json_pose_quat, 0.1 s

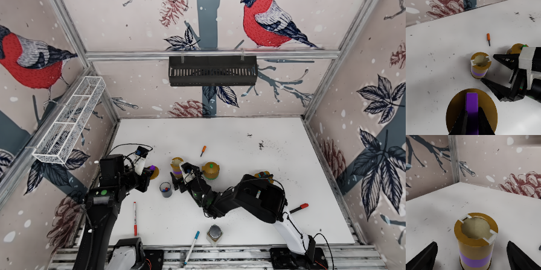R 338 152 88, 83 55 -11, 56 -83 -1, 81. L 264 255 206, 68 -36 -65, -45 -89 2, 13. Camera -119 49 883, 64 0 -77, -1 -100 -1
{"right": {"position": [0.338, 0.152, 0.088], "rotation": [0.199, -0.714, -0.212, -0.637], "gripper": 0.081}, "left": {"position": [0.264, 0.255, 0.206], "rotation": [0.107, 0.884, -0.203, 0.407], "gripper": 0.013}}

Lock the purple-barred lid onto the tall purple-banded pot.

{"right": {"position": [0.370, 0.169, 0.064], "rotation": [0.188, -0.726, -0.223, -0.623]}, "left": {"rotation": [0.108, 0.884, -0.203, 0.407], "gripper": 0.000}}
